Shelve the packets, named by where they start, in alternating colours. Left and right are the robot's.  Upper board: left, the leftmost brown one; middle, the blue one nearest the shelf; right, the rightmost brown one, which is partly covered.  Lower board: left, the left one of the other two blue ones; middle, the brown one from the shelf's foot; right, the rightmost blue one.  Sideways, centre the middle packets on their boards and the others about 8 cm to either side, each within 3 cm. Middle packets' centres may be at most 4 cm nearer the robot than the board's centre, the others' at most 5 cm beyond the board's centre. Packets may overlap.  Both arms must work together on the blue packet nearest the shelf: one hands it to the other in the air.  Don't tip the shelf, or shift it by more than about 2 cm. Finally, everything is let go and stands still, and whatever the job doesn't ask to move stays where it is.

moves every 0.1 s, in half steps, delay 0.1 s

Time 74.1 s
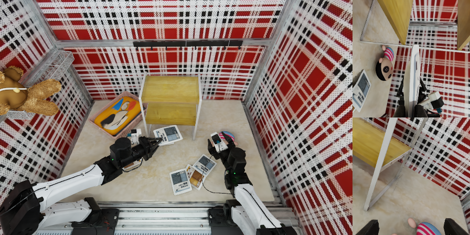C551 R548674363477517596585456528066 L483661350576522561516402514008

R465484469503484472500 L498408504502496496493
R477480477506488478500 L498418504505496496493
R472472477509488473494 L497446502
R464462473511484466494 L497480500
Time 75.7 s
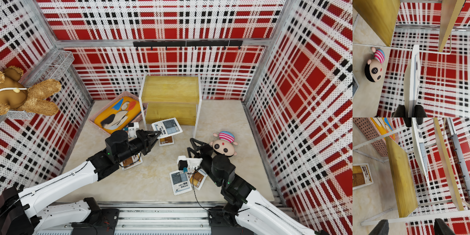C551 R512654341445515582516405528047 L482649351575521563515402514008

R473458498524496479500
R465452497525492480500
R473452498521494488500
R479452506522496493500
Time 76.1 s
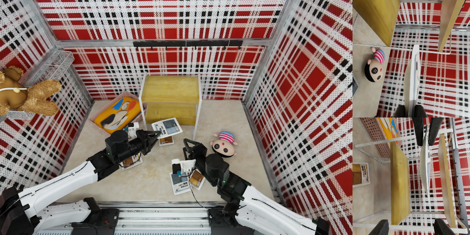C551 R507653340444516581504403522047 L482649351575521563515402514008

R481454508522496496500
R479456509520496497500
R479456506519494498500
R481452505518494501500
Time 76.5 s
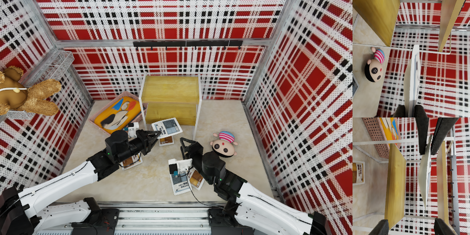C551 R504653342444517581495402517047 L482649351575521563515402514008

R481452505518494501500
R480452503517492502500
R481454502515492503500
R486458501514494505500
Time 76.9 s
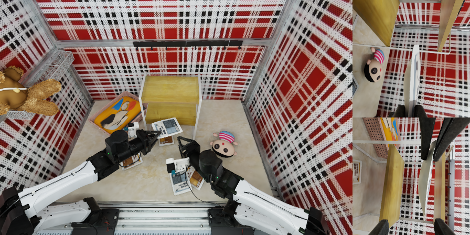C551 R502653343443516581492401513047 L482649351575520563515402514008

R492458499512496506500
R494460499511496507500
R496460498509498508500
R496462498509498508500
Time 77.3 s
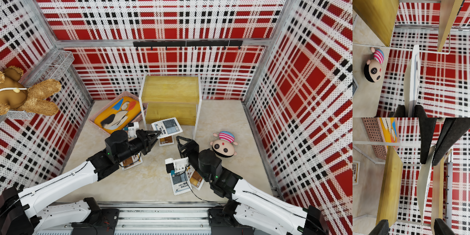C551 R501652344442515580490401511047 L482649351575520563515402514008

R496462498508498507500
R496466498506498508500
R498478497504498505500
R498492497
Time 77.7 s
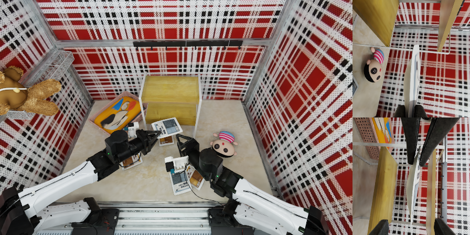C551 R501647344441510580494401508047 L482649351575520563515402514008

hold
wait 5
R489504519
R480508536
R474506545
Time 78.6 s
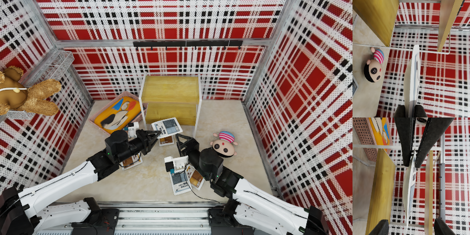C551 R500647344440510580494400508047 L482649351575520563515402514008

R479506542
R483500534
R488486527505500506500
R488488527504500505500
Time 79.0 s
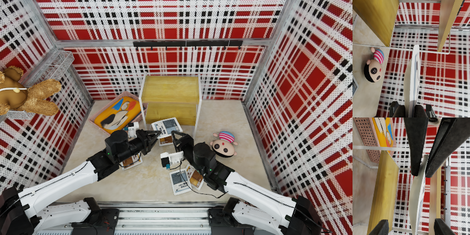C551 R495650349440513579492401510047 L482649351575520563515402514008

R490496523
R492498522
R492498522
R493500523
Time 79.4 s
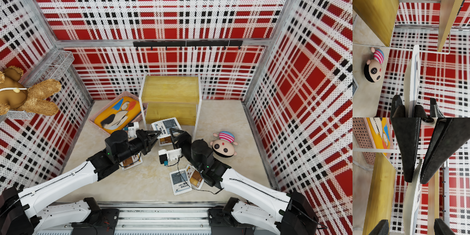C551 R493649352439511579493401509047 L482649351575520563515402514008

R495500519
R499502516501504502483
R501500512501504502483
R503500510501504502491
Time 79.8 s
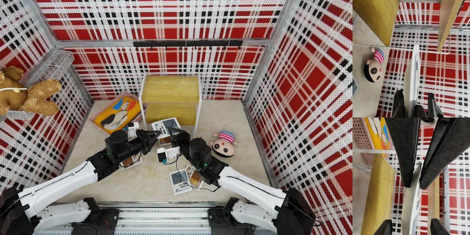C551 R492649354439510579494401508031 L482649351575520563515402514008

R503502510
R505504509
R505504509
R505502506500502500469
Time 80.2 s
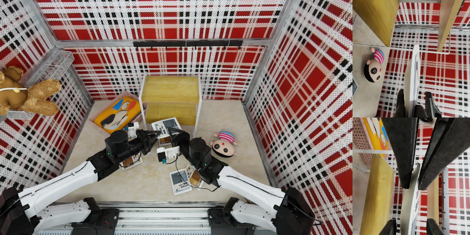C551 R492649354439510579494401508031 L482649351575520563515402514008

R504502505500502500469
R501500502500500500488
R500506500499500496493 L500512500
R500508500499500496493 L500512500
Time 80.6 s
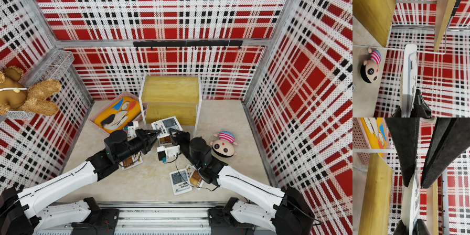C551 R492648355440509579496400508007 L482647351575518564513402512008

R500508500499500496493 L500512500
R500508500 L500512500
R500508500 L500512500
R500506500 L500512500
R500508500 L500512500
R500506500 L500510500
R500506500 L500510500
R500506500 L500510500
R500506500 L500510500
R500506500 L500510500
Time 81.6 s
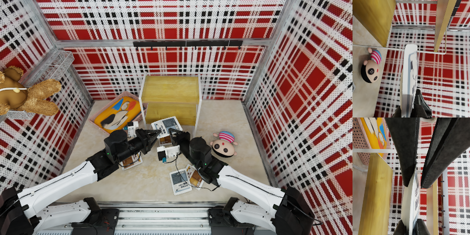C551 R492648355440509579495400508007 L482647351575519564513402513008

R500506500 L500510500
R500506500 L500510500
R503504500 L500508500
L500508500
L500506500
L500506500
L500506500
L500504500
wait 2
L500502500500500500529
L500502500500500500529
R500496500 L500496500500500497521
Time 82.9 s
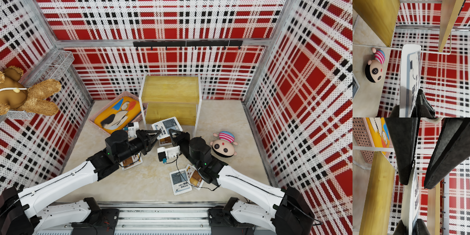C551 R492650355440512579490401508007 L482650351574522563517403514025

R496488498499500511493 L500482500503500490500
R496486498500500513493 L501478502504500489500
R496486498500500513493 L501478502503500490500
R497486500500500513493 L486474488503500490500
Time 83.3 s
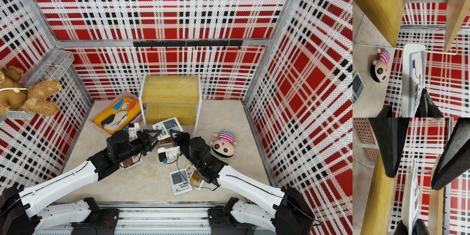C551 R493651355441513579489401508007 L482651351574524563519403515035

R497488500500500510493 L469474476503500490500
R499492498 L450470458502500493500
L435474446
L444486457
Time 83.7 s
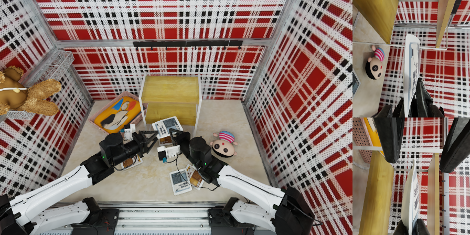C551 R493649355441510580494401508007 L478647347576518563514402511035

R507482499494506495493 L441524480491500505500
R513460500488514491493 L438558502487502510500
R516446498487518490493 L436574512486502511500
R522438498486520488493 L440572501489506511505
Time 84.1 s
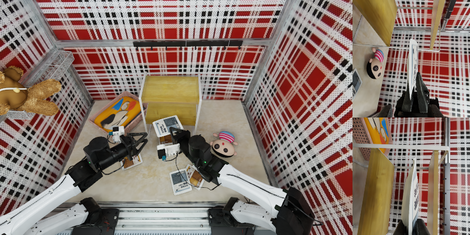C551 R493645356443512582494401510007 L467647345574518565513402513035

R529456505481522485493 L447562491493512508505
R533470510475524481493 L446560489495514506500
R531476514474524480493 L446564489495514506500
R531486517471524479493 L449564487495516506500
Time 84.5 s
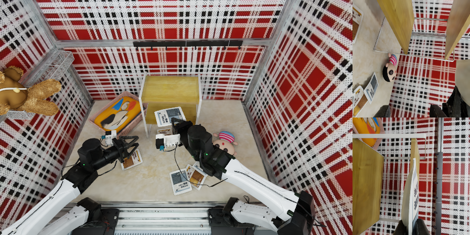C551 R496631357452516586495401515007 L456658347572524565516403518039

R529490518470522478493 L452562484496516505500
R528492523471522479493 L452562481498516507500
R528492529471524479493 L454562480499516506500
R530494535472524481493 L454560480499516506500
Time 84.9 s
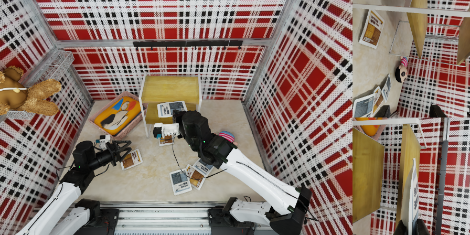C551 R498623361462526589493404525007 L445669347572528563519404521039

R520508542476518483493 L454564480499518506507
R515522549482510486493 L454564483499518506507
R509530551486504488493 L455570482496518505500
R498526562490500490493 L463562478497518502500
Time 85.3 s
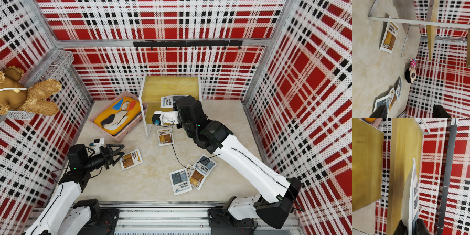C551 R500622371473535590491406534007 L434680347572532561523405523046

R487514571494496492493 L469554476500516503500
R487504551495494494493 L484534477501516502500
R485502555498492494493 L486532478503514500500
R484496561499492496493 L480536480500512500500
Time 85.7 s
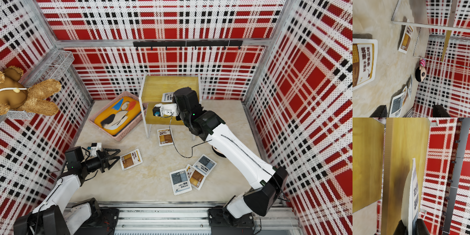C551 R500625381475539589491408537007 L428688345573535558526406524046

R488496550500494497493 L482528484500510500500
R485502559499494496493 L482528484500510500500
R481502563499492496493 L479524486503510500500
R484496551502492496493 L480516490503508498500
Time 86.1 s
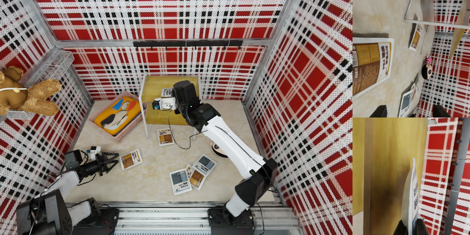C551 R498625390475539589491408538007 L425695344574537556528407525046

R487504558501494494493 L479520489502508499500
R485506562498494494493 L479522486504508499500
R486500554499494496493 L481514489503506498500
R489512551497494492493 L482524481502508499500
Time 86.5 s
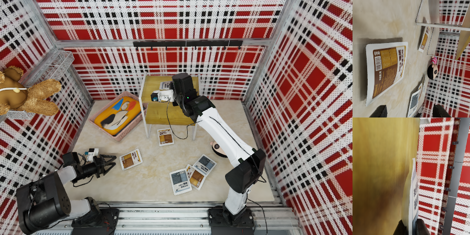C551 R496623402475536590493407535007 L419702342574540555530408526046

R490520543495492491493 L484526477503508498500
R487514545497492492493 L482530476500506497500
R493518531494494492493 L494516479501506494500
R494526522494494492493 L502498486502506496500
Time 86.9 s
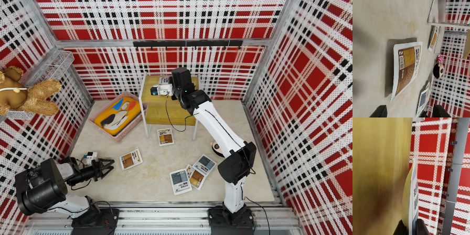C551 R494624409474536590492407535007 L416707340574541553532409525046

R495530516494494492493 L502490493502504496500
R495528516494494492493 L504490495499500493500
R495530519495496494493 L502490496497500492500
R496528518497496492493 L502490496495498491500
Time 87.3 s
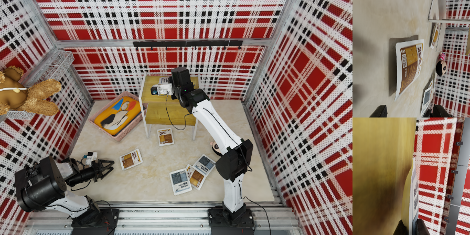C551 R494626411474537589491407536007 L416707340575541552534409522046

R497524515498496494493 L502490496495498491500
R497522515499496496493 L505492496497498492500
R495524514498496494514 L505494496498500494500
R496530511498494494507 L504496499
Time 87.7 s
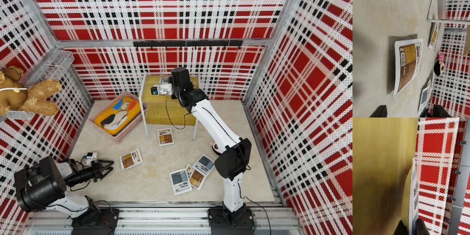C551 R494627413474537589492407536008 L416706339576540552532408524046

R496534508495494494517
R496536508495496494509
R498526504495496494507
R498524504497496492500
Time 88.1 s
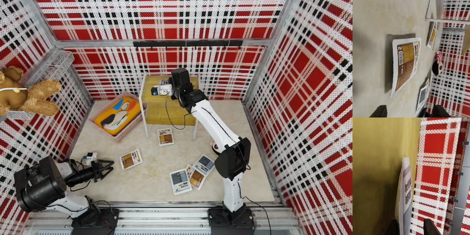C551 R494629413474537589492407536025 L416706339576539552531408524046

R497524502495496494500
R497522502495496494500
R497522502495496494500
R497522502495496494500
R497522502495496494500
R500520503496498495500
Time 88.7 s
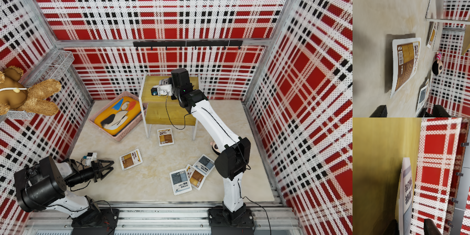C551 R493629414473537589491407536025 L416706339576539552531408524046

R501518502
R503512500
R500506500
hold
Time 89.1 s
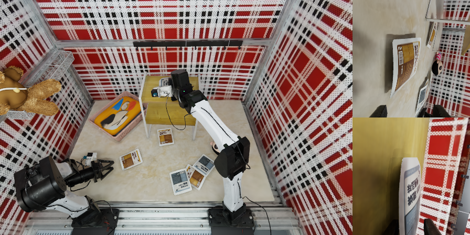C551 R493631414473539588489408537025 L416706339576539552530408524046

hold
R505500486 L501508502
R509500470 L505514504
R517492446 L509518505
R523492426 L515522503
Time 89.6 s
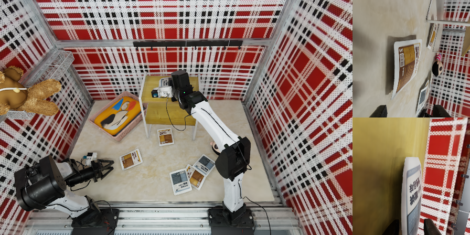C551 R494632413473538589489407536025 L416707340576539553530408524046

R528482415 L514520502
R523470409 L511518504
R525458405 L508516504
R522456427 L507514502
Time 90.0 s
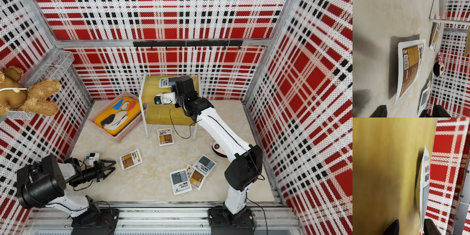C551 R498632402473540587487408538025 L418709340576539552530408524046

R525460425502506503500 L507514502
R529472419502508503500 L508514501
R532486404500508503500 L510514500
R528478425502506503500 L509512498
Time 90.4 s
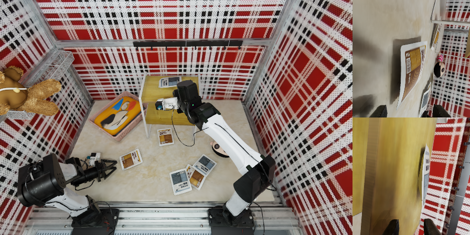C551 R501630389474542587485409539025 L419711341576538552530408524046

R528496438505508506500 L507512499
R525522448505508506500 L508514501
R523552444504508505500 L510516500
R514520459507506509500 L507512499
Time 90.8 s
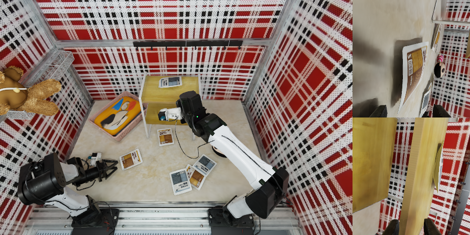C551 R504636381475544586484410541025 L420712342576538552530408524046

R509508475513508513500 L506512501
R507510487515508516500 L507512502
R506534485513508513500 L508514501
R504520489511506511500 L507512499
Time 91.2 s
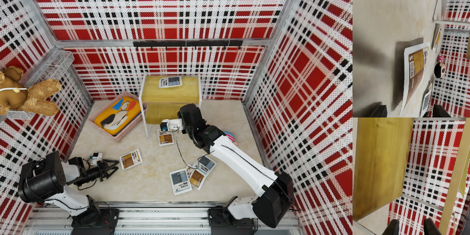C551 R506647376477545586484411542025 L420713342576538552529407524046

R499516496514506515500 L506512501
R499516498517506515500 L506512501
R500534497515506513500 L508514501
R498518497513506513500 L506514501
